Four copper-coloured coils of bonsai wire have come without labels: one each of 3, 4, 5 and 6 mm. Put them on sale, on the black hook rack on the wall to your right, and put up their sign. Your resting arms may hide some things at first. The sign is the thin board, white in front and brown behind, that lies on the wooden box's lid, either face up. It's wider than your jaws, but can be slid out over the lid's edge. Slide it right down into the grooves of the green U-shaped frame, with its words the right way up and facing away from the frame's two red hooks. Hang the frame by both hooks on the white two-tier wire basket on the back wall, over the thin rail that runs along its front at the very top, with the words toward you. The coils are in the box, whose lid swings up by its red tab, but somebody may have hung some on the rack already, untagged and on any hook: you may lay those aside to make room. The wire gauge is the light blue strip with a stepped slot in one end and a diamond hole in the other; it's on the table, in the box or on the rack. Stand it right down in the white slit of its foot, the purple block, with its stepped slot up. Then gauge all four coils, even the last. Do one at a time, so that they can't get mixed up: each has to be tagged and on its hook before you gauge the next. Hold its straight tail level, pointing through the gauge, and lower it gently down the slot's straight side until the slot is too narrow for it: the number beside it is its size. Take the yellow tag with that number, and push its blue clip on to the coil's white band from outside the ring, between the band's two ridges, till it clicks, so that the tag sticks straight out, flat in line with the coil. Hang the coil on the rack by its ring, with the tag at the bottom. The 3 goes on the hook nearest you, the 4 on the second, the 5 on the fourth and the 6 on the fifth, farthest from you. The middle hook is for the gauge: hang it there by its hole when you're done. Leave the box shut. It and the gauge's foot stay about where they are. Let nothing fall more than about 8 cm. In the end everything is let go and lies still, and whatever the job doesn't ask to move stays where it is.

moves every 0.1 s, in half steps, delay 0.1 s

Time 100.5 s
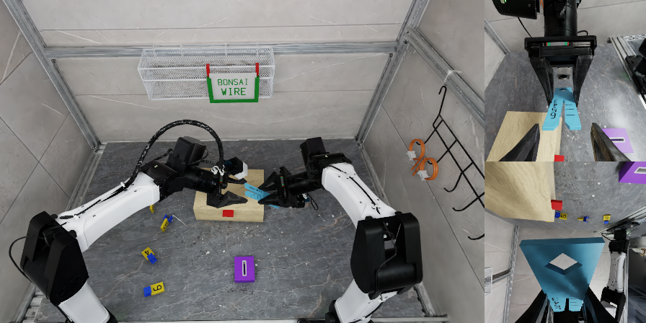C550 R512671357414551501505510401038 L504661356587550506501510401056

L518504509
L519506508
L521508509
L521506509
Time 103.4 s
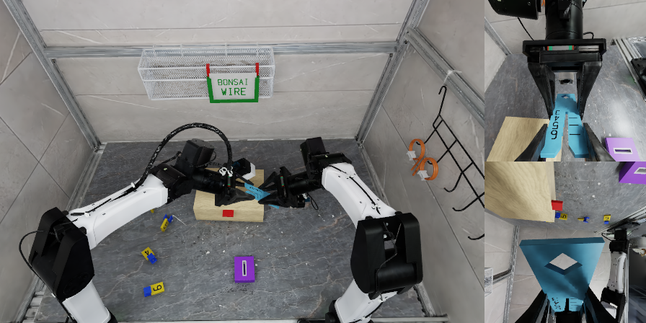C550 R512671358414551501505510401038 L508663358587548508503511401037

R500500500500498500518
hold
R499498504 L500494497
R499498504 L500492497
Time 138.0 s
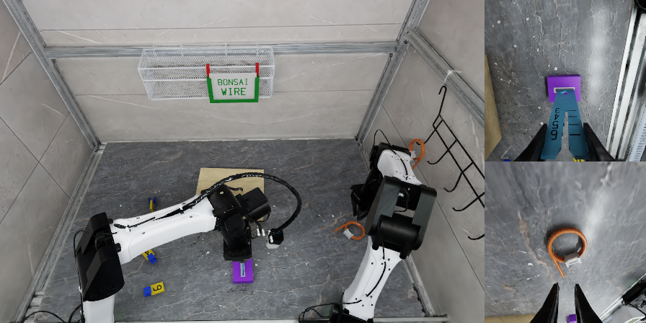C550 R593703362494598484526486405019 L500691324515599497502496400038

R520428562516496444500 L515506520505500497490
R526428554515496443500 L515506520505500497490
R530432549512496443500 L517506521505500497490
R536432549512496443500 L517508521507500495490
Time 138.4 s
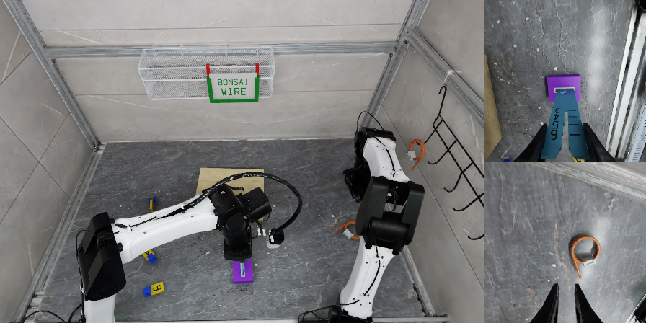C550 R594693373518598493528488405019 L501691325514599496502496400038

R540434549513496442500 L517508521507500495490
R543438549512496440500 L517508521507500495490
R543438549512496440500 L517510521507500495490
R545434553513496439500 L518510522507500495490
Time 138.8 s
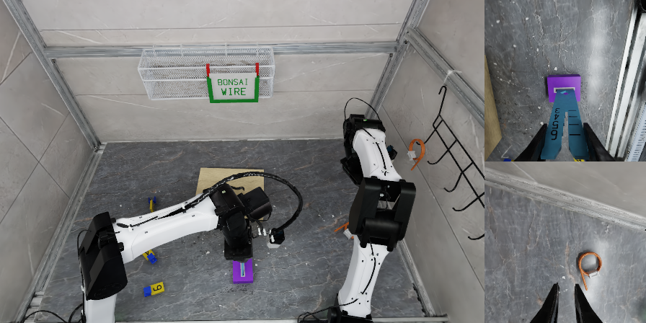C550 R597685381542591500529486405019 L501691325514599496502496400038

R547430553514496437500 L518512522507500495490
R552426554516494438500 L518514522507500495490
R554422558517492437500 L518514522508500493490
R555418559520492436500 L518514522508500493490
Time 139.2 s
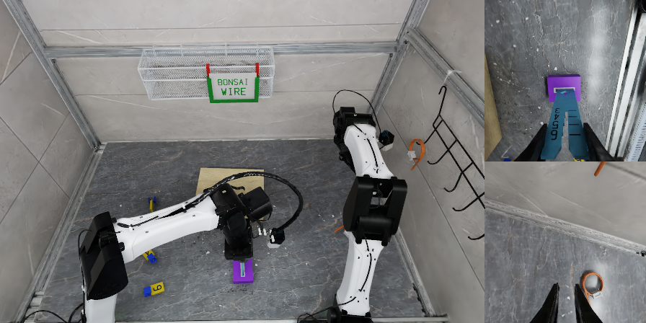C550 R602677388562578506530483406019 L501691325514599496502496400038

R557414560520490436500 L518514522507500495490
R558414559520490436500 L518514522507500495490
R559418552520492439500 L518514522508500493490
R549430538515496448500 L518514522508500493490
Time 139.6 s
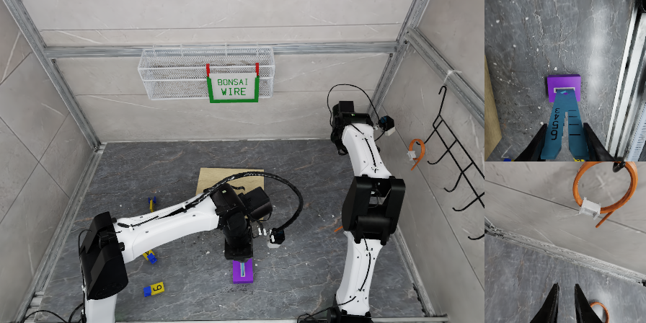C550 R609670396579560515532481407019 L501691325513599496502496400038

R549428526516498457500 L518514522508500493490
R548420517521500463500 L518514522508500493490
R545426508519500469500 L518514522508500493490
R544422502521502473500 L518514522508500493490
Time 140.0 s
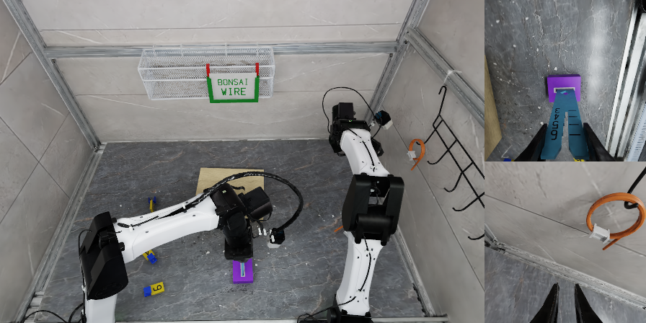C550 R613670400585549519534476409019 L501691325513599496502496400038

R538416500523502475500 L518514522508500493490
R532418498523502477500 L518514522508500493490
R528422497522504479500 L518514522508500493490
R528426497522504479500 L518514522508500493490
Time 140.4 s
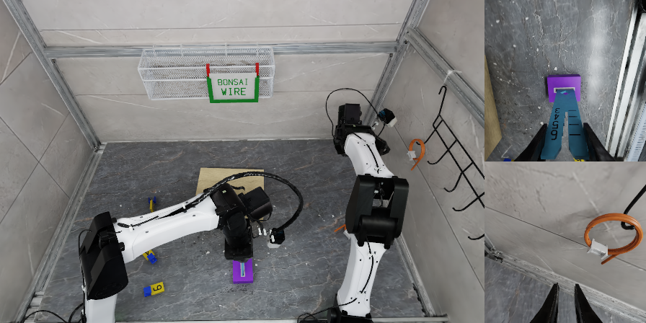C550 R617667401587544522535475409019 L501691325513599496502496400038

R528428494521504481500 L518514522508500493490
R523434490519506482500 L518514522508500493490
R519432489521506486500 L518514522508500493490
R514432488520506488500 L518514522508500493490
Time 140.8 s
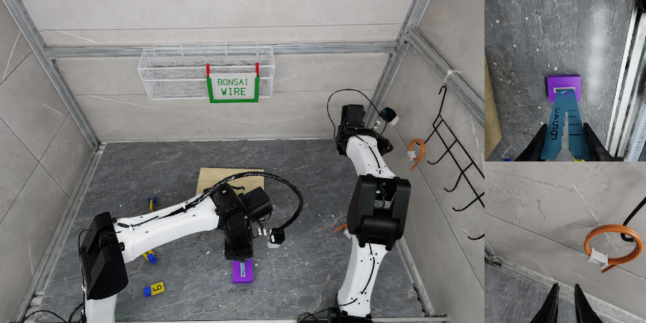C550 R619666402589540523535475410019 L501691325513599496502496400038

R511436486519506489500 L518514522508500493490
R511438486519508489500 L518514522508500493490
R511440486519508489500 L518514522508500493490
R510446487517506491500 L518514522508500493490
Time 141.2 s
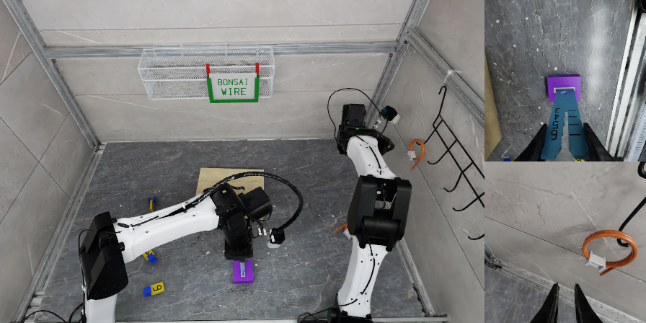C550 R620663402590537523533476409019 L501691325513599496502496400038

R508462493513504493500 L518514522508500493490
R504484498507502498500 L518514522508500493490
R500504503 L518514522508500493490
R499512504 L518514522508500493490
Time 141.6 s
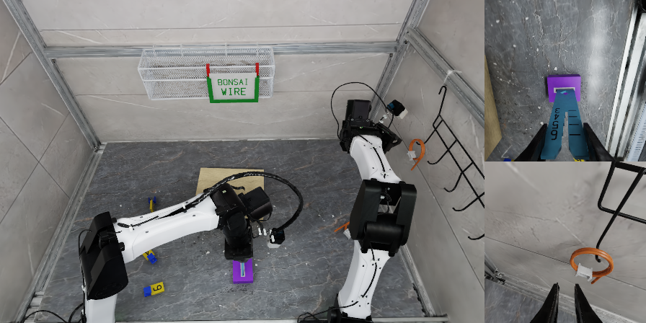C550 R621656400591533524531482407019 L501691325513599496502496400038

R499512504 L518514522508500493490
R499512504 L518514522508500493490
R499512504 L518514522508500493490
R499512504 L518514522508500493490
R499512504 L518514522508500493490
R498512503 L518514522508500493490
R498510503 L518514522508500493490
R499510504 L518514522508500493490
R499510504 L518514522508500493490
R499506504 L518514522508500493490
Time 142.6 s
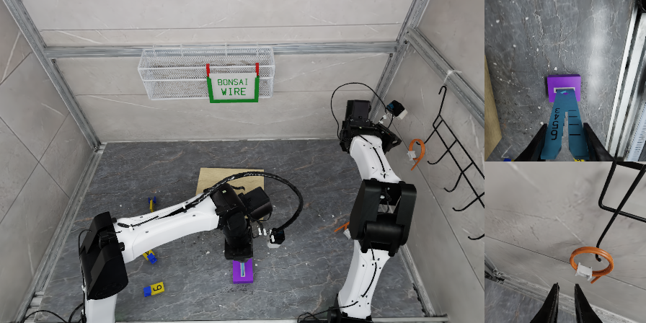C550 R621657400591533523531480407019 L501691325513599496502496400038

L518514522508500493490
R499496502 L518514522508500493490
R499496502 L518514522508500493490
R499496502 L518514522508500493490
R522504502503512500500 L518512522508500493490
R544514502503522500500 L518510522508500493490
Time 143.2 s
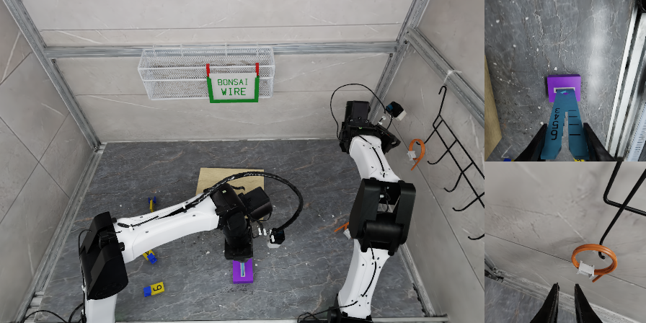C550 R621658401591534523531481407019 L501691325513599496502496400038

R558522500501528498500 L517508521508500493490
R564530490498530499500 L515506522508500493490
R548522484494524498500 L515504522508500493490
R535508485497516498500 L514502521508500493490
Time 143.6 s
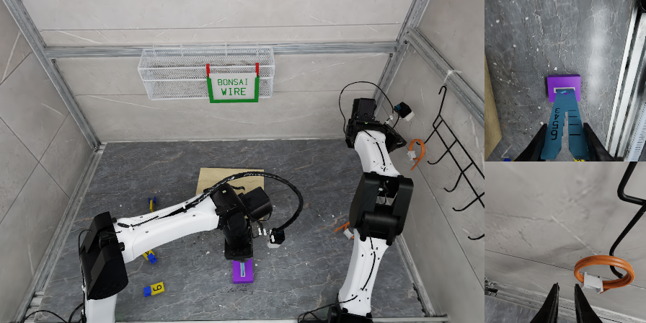C550 R630663403593536513520483403019 L501691325513599496502496400038

R524500486498508496500 L514500521508500493490
R523498487498506496500 L514498521508500493490
R525500491497504495500 L514498521508500493490
R527504495497504495500 L512500520508500493490
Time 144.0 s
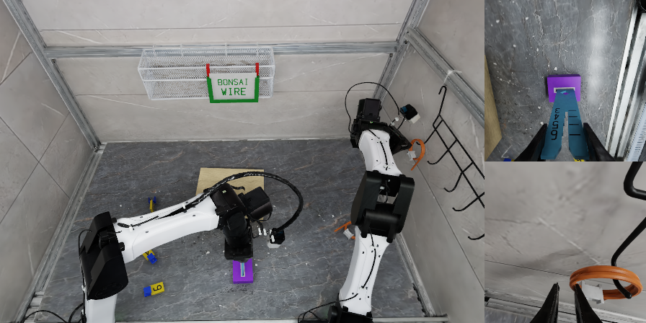C550 R634663402593536510517483403019 L501691325513599496502496400038

R520504498497502495500 L511502519508500493490
R511506499 L511504519508500493490
R506508499 L509506517508500493490
R503510500 L507508513508500493490
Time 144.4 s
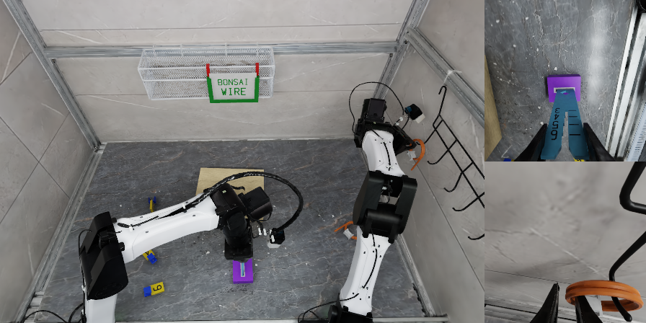C550 R636663402593535510516484403019 L501691325513599496502496400038

R501510498 L506510512508500493490
R502510497 L504512511507500495490
R502508497 L505514509507502495490
R502504497 L504516508505502497490
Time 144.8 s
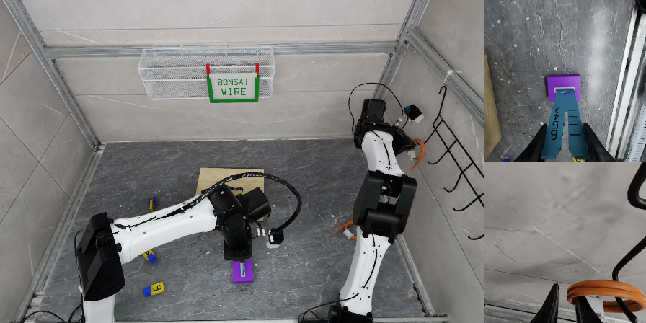C550 R636664402593534510517482403019 L500691324515599497503496400038

L503518505505502497490
L502520504
L503520505
L503520505
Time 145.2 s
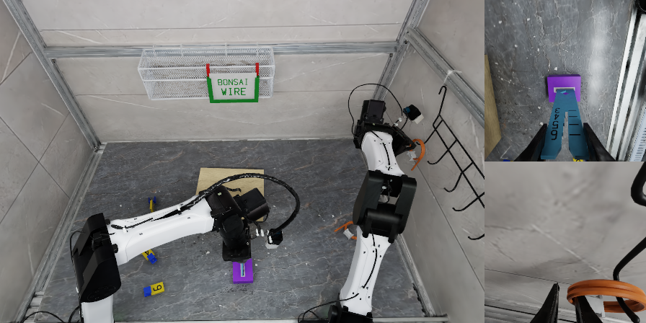C550 R636664402594534509516481403019 L500691324516599498503497400038

L504520508
L504520508
L504520508
L504520508
L504520508
L504520508
L504520508
L504520508
L504520508
L504520508
L504520508
R498500499500500500481 L505510507
R498500499500500500481 L505500507506500499490
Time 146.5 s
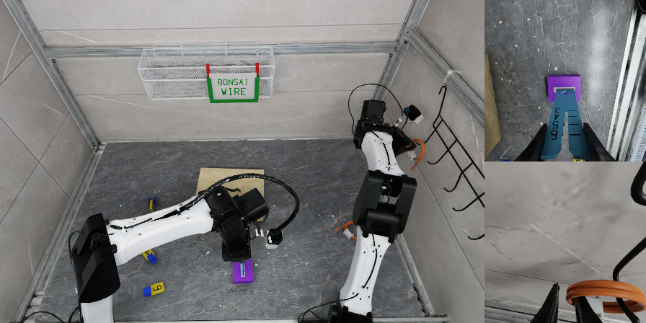C550 R636663401594533508515481403007 L500691324516599498503497400038

R499502502500498503494 L508490506505500497490
R498504503500498503494 L508480506507500495490
R498504503500498503494 L508476506507500495490
R498504503 L508472506508500493490
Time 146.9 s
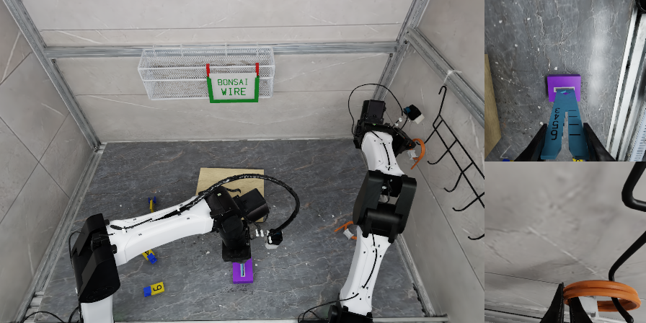C550 R636663401594532508514481403008 L500691324515599498503498400038

R498504503 L511476509506500492490
R498504503 L515478510506500492490
R498494503 L526482513506500487490
R498482503 L534484515508500483490
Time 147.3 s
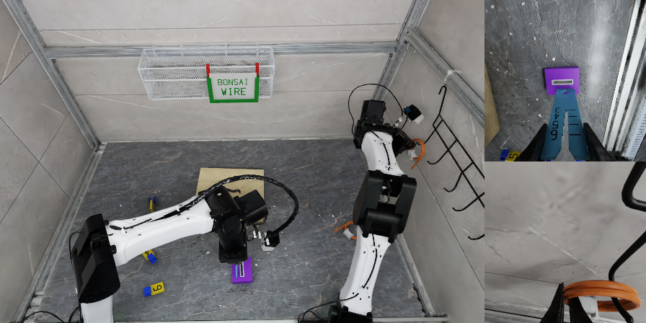C550 R636663401594533508515481403008 L496691323509600497504497400038

R498472503 L543488516508502481490
R500460503 L543490516506502482490
R499456502 L543490516506502482490
R497456500505502497494 L542490518508502481490
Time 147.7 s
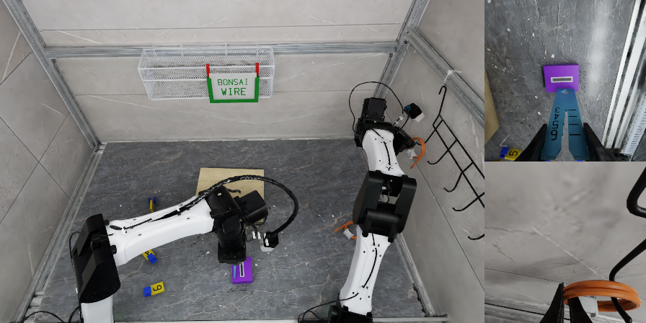C550 R636661401593535509517480404008 L496691323508600497504497400038

R476466499505496497494 L542490518508502481490
R454472500505492497494 L542490518508502481490
R458474498505492497494 L542492518508502481490
R450456499509490495494 L542490518508500481490
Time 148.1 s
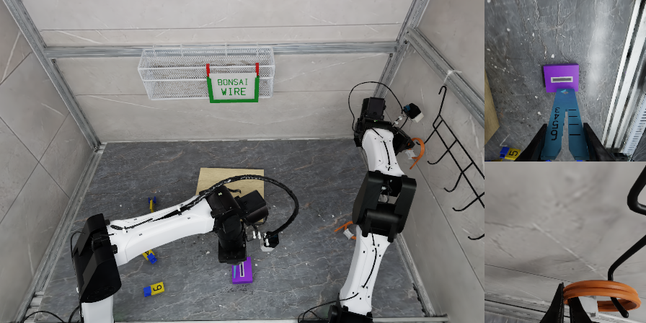C550 R634663401593536509518477404008 L496691323508600497504497400038

R443454501511488496494 L540492517508500481490
R441456504511486496494 L538492517506500482490
R442462505508486496494 L538492517506500482490
R451464504510488497494 L538492517506500482490
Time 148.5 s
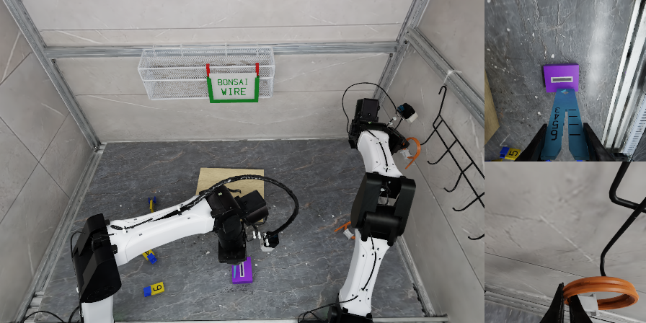C550 R627663401592537514523477405007 L496691323508600497504497400038

R467456500511492496494 L538492517506500482490
R478444495515494494494 L536492516508500483490
R479434494516496492494 L536492516508500483490
R475432496516494492494 L536492516506500482490
